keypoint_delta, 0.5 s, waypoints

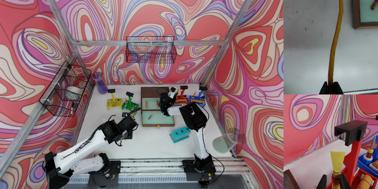R 279 752 637, 71 5 70, 71 -1 -71, 19. L -103 719 287, 7 91 41, 100 -6 -4, 6. Camera 885, -1 77 64, 100 1 0

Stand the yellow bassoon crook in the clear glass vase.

R485483482502500500507501492 L500500500493501500506500499
